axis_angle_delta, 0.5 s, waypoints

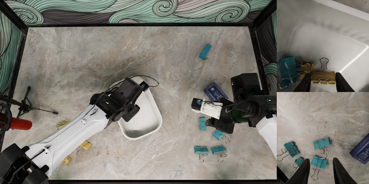R 270 -259 109, 5 23 -97, 93 -37 -4, 37. L 333 36 47, 26 -20 -95, -72 -69 -5, 44. Camera 166 -4 753, 30 1 -95, 0 -100 -1

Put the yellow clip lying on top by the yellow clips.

right position: 0.3 -0.1 0.6; rotation: -0.55 -0.84 0.01 1.9; gripper: 3.7
left position: -0.1 -0.1 0.0; rotation: -0.68 0.66 -0.32 0.3; gripper: 4.5
